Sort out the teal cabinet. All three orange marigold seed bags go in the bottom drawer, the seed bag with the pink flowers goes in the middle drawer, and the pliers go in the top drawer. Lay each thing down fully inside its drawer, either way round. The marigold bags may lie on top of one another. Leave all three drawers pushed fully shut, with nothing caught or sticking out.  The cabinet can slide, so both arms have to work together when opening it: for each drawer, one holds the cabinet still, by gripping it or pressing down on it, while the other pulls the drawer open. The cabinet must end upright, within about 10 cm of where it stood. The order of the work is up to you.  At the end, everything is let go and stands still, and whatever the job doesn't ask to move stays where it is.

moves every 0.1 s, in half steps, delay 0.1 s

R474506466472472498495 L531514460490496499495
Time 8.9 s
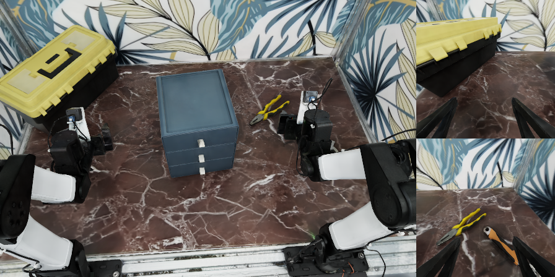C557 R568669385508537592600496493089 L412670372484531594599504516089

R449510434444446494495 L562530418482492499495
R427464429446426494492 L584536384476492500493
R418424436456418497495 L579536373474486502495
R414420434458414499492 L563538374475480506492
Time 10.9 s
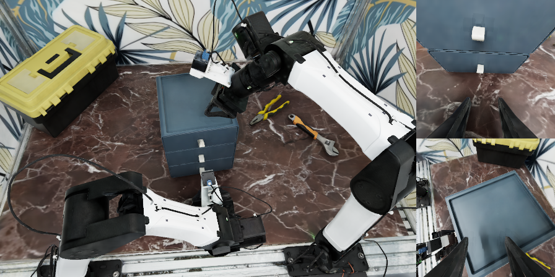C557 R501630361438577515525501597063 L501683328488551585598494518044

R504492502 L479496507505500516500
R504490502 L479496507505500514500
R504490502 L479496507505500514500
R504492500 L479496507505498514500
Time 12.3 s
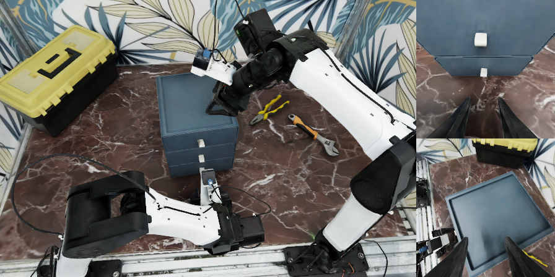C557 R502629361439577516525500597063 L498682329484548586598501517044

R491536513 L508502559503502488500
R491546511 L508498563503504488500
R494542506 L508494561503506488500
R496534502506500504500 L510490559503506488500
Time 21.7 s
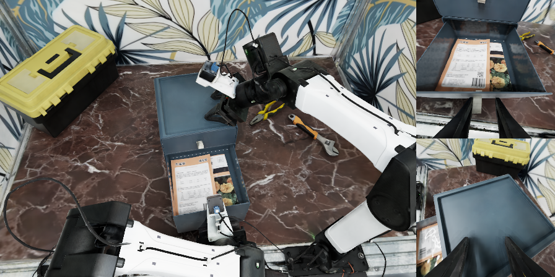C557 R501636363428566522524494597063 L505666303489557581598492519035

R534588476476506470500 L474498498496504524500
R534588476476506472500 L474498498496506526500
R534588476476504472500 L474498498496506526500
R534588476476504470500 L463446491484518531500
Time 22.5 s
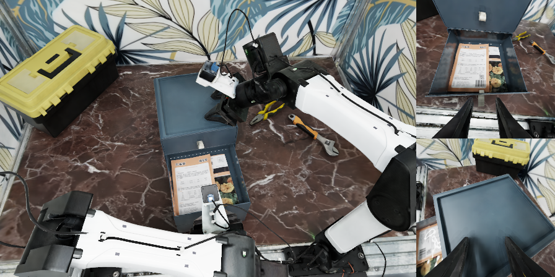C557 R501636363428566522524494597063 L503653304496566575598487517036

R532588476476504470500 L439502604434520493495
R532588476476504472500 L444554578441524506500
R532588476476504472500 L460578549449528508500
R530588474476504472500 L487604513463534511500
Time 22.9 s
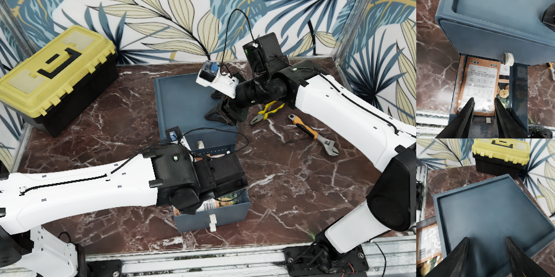C557 R501636363428566522524494597063 L490651323498584555594482530031

R530588474476504472500 L504614500471536512500
R530588474476504472500 L515592491481532509500
R532588476476504472500 L519572489489528507500
R532588474476504472500 L533536492497526488500
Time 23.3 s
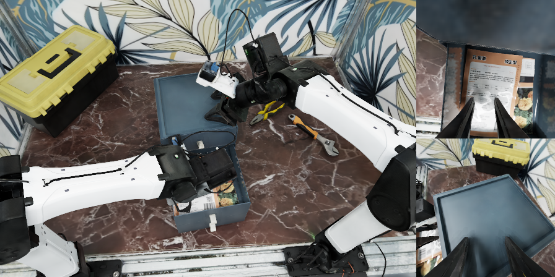C557 R501636363428566522524494597063 L488666324497590544596490527031

R530588474476504470500 L544514497502524472500
R530588474476504472500 L550502502505522460500
R532588474476504472500 L556494500507524454500
R532588476476504470500 L560496500508524450500
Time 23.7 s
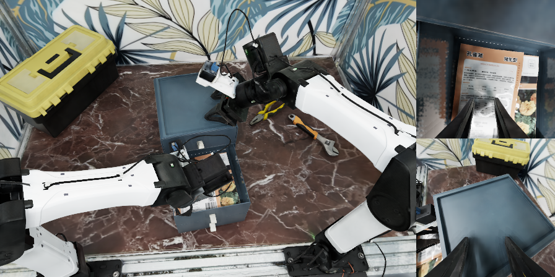C557 R501636363428566522524494597063 L491669325509588547594477526031

R532588474476504472500 L560496500508524450500
R532588474476504472500 L558496500510524449500
R532588476476504470500 L558498498510524449500
R530588474476504472500 L562500496510524451500
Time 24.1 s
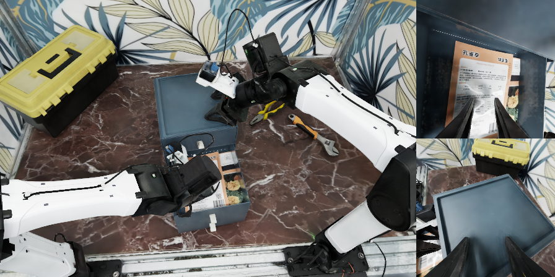C557 R501636363428566522524494597063 L497668326531579552584452523031

R530588474476504472500 L569500495510524451500
R532588476476504470500 L573502495510524451500
R532588476476504472500 L571506491509524453500
R532588476476504472500 L555510488508524470500
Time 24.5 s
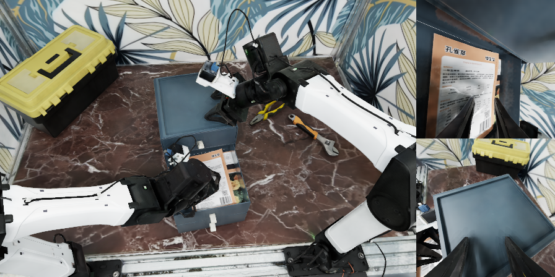C557 R501636363428566522524494597063 L505666328551564557567429519031

R532588476476504470500 L537510487507524486500
R530588474476504472500 L511488483503522508500
R530588474476504472500 L493464481500520522500
R532588476476504470500 L479468480499520538508
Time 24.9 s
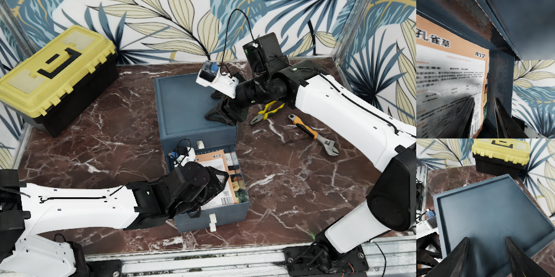C557 R501636363428566522524494597063 L509666328559558556559422518031

R532588476476504470500 L469476482499520546508
R532588476476504472500 L461498481498520556511
R532588474476504472500 L451518481497520564507
R530588474476504472500 L447522482497520566510
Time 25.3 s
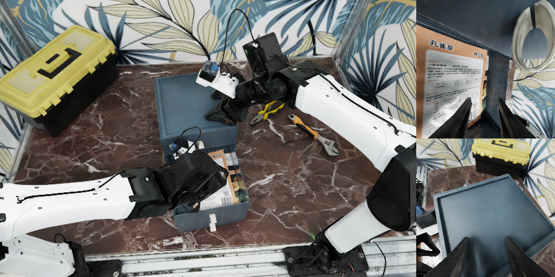C557 R501636363428566522524494597063 L507661327551569552570432522043

R530588474476504472500 L447526484497520568507
R530588474476504470500 L445526482495520568510
R532588476476504470500 L445522482495522568507
R532588476476504472500 L445520482495522566511
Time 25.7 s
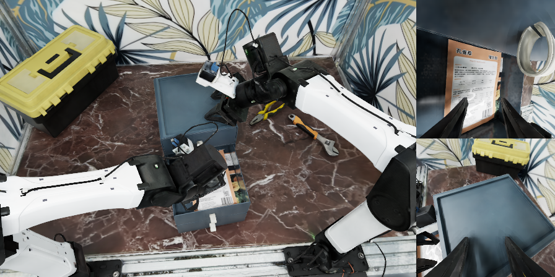C557 R501636363428566522524494597063 L501663327532582548584453525055

R534588476476504472500 L445518482493522566507
R532588476476504470500 L455530485496522554505
R530588474476504472500 L463538489497522542500
R530588474476504472500 L473538490500522530500
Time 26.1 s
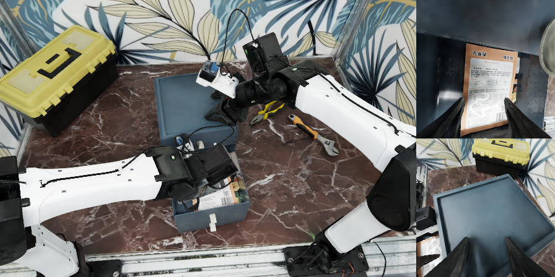C557 R501636363428566522524494597063 L496665326513589544593473527064

R532588476476504472500 L481534491500522522500
R532588476476504470500 L485526491501522518500
R530588474476504472500 L490518493501522516500
R530588474476504472500 L500510496504522504489
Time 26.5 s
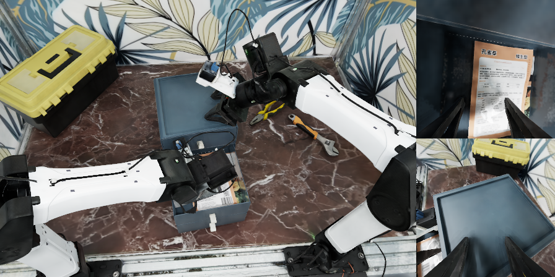C557 R501636363428566522524494597063 L493669325508590543594479527065

R532588476476504472500 L504508496504522494489
R532588476476504470500 L508506497507522486481
R530588474476504472500 L516502497508522478487
R530588474476504472500 L534500498506524478493
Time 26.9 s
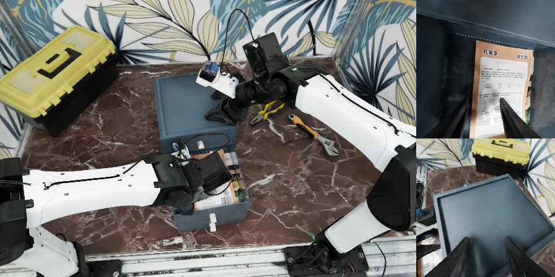C557 R501636363428566522524494597063 L493670325512588546593474526046

R532588476476504470500 L550498500503524480500
R532588476476504470500 L556498500503524484500
R532588476476504472500 L554500500503522488500
R532588476476504472500 L538502499502520494500
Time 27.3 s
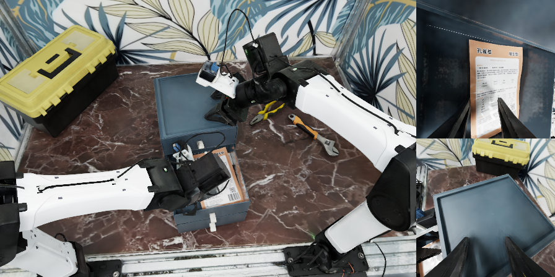C557 R501636363428566522524494597063 L498669326523585548589462524042

R532588474476504470500 L528500498502520498500
R530588474476504472500 L528500498502520498500
R530588474476504472500 L528500498502520498500
R532588476476504470500 L528500498502520498500
R532588474476504470500 L528500498502520498500
R532588476476504470500 L528498498502520498500
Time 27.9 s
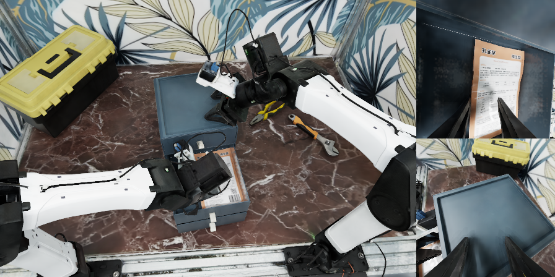C557 R501636363428566522524494597063 L498669326523585548589462524042

R532588476476504472500 L528498498502520496500
R532588476476504472500 L528490498505518488500
R532588476476504470500 L528480496505514480500
R530588474476504470500 L526468494508514472500
R530588474476504472500 L527454492509516465500
R532588476476504470500 L527444490511516457500
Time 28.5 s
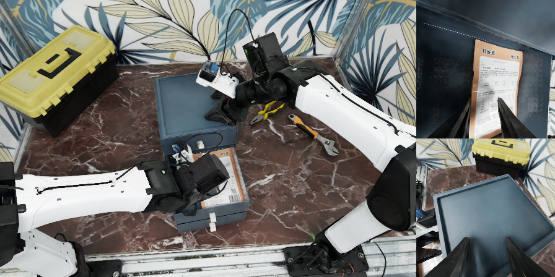C557 R501636363428566522524494597063 L498669326527583549587458524042

R532588476476504470500 L527436492514516449500
R532588476476504470500 L528446494513516459500
R532588476476504472500 L524460498512514475500
R532588476476504472500 L518474501509512489500
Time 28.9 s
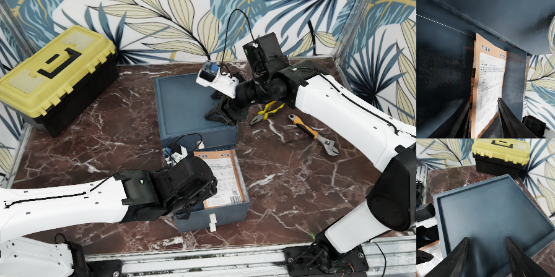C557 R501636363428566522524494597063 L500663324544574551577440521042

R532588476476504470500 L508484501508512497500
R530588474476504470500 L504490498508512501500
R532588474476504472500 L502492498508512503500
R532588476476504472500 L498492498508512503500
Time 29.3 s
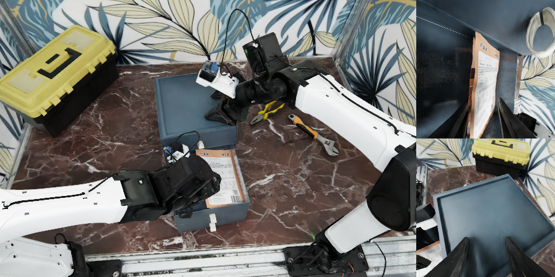C557 R501636363428566522524494597063 L502662324547572551574436520042

R532588476476504470500 L498494498506510502500
R530588474476504472500 L498494500506508502500
R532588474476504472500 L500498502504504502500
R532588476476504470500 L498500502
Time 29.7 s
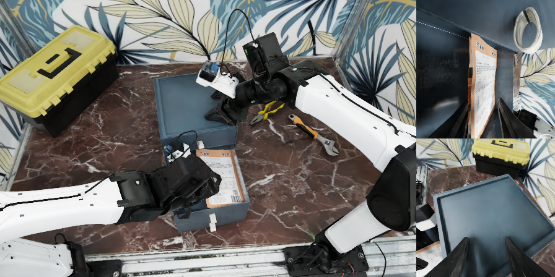C557 R501636363428566522524494597063 L502661324549570551575436515042

R532588474476504470500 L498502500
R530588474476504470500
R532588476476504472500 L500494498501500488500
R532588476476504472500 L504484496504498476500
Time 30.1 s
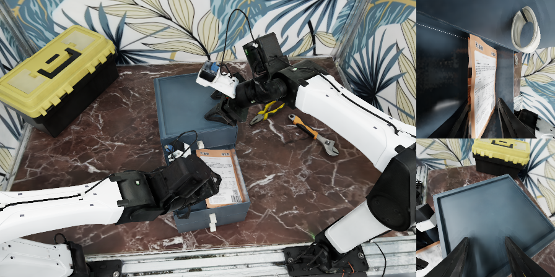C557 R501636363428566522524494597063 L502661324550570551576436514042

R532588476476504470500 L514478505508488472500
R532588474476504470500 L527470514512478473500
R532588474476504472500 L527466522514466475486
R532588476476504470500 L514470523514458479486
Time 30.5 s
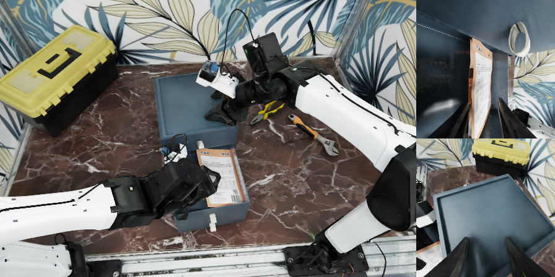C557 R501636363428566522524494597063 L503659324554563556568428515039

R532588476476504470500 L498472522511454483478
R532588474476504472500 L486472521509454485485
R537548461466504466500 L485470519507464486477
R540508445457504459500 L483468515507476486485
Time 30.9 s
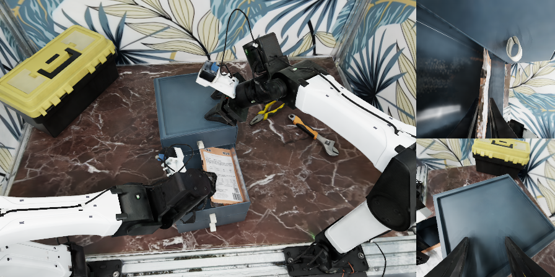C557 R501636363428566522524494597063 L502658326546558567562425522011

R552478448475512478484 L481468509496480476494
R559448454502520506484 L473466508486480465494
R583444436520528531473 L474456502472482468494
R604444423525536544481 L478448500460486473495
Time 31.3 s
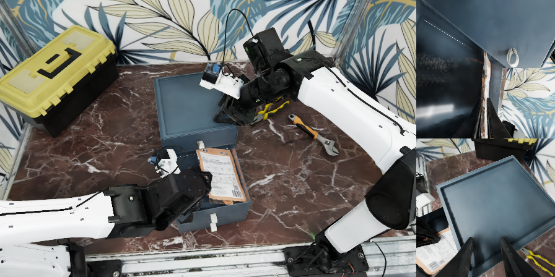C557 R508636357437575519528500596043 L500655325547556568553420529006

R617464410519540541471 L492446477459490481495
R607478399511538539481 L501444456461494485495
R581496399506542528480 L503428436471500488495
R563514396499548518490 L503416426477504490495
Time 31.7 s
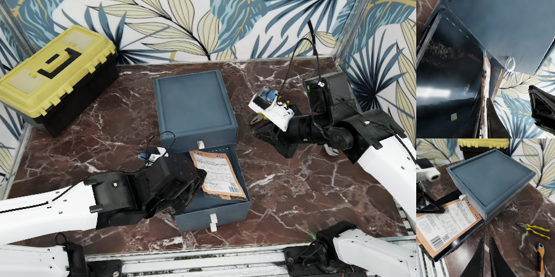C557 R530636342435565540550497586006 L497649323549565558545424547006

R532522416499546512500 L467412424484512503495
R518522441499546510500 L429424427487516515495
R515526461499550508500 L376462437495512520495
R520530469500556506500 L348486443501506518495
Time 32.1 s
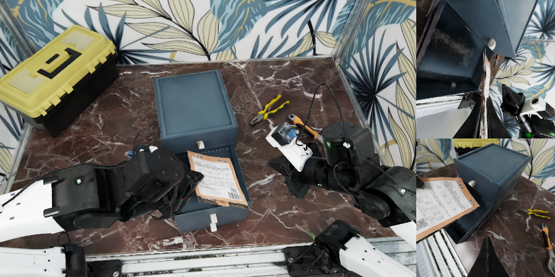C557 R534641325439562550562497579000 L494633313556565551544424547006

R522526469509556513500 L392498462503504510495
R524520476517558521500 L451502483502502504495
R529518484520558525500 L494512498499500508495
R533514492524560530500 L506518500499500510495
